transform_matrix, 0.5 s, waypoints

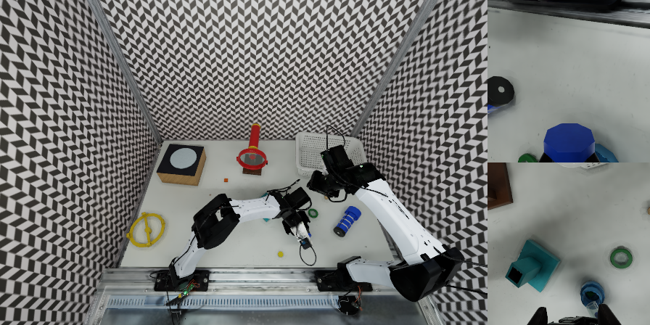R 282 -199 223, 40 15 -90, -27 -92 -28, 40. L 162 -179 65, -24 -59 -77, -31 80 -51, 22. Camera -118 68 881, 62 0 -79, 0 -100 0
right matrix: 0.875 -0.271 0.402 0.282 -0.356 -0.922 0.153 -0.199 0.329 -0.277 -0.903 0.223; gripper: 0.040
left matrix: -0.919 -0.312 -0.241 0.162 -0.118 0.802 -0.585 -0.179 0.376 -0.509 -0.774 0.065; gripper: 0.022

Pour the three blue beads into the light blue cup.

right matrix: 0.877 -0.268 0.399 0.282 -0.352 -0.923 0.154 -0.199 0.328 -0.276 -0.904 0.223; gripper: 0.041
left matrix: -0.879 -0.351 -0.323 0.155 -0.102 0.800 -0.591 -0.179 0.466 -0.486 -0.739 0.063; gripper: 0.000
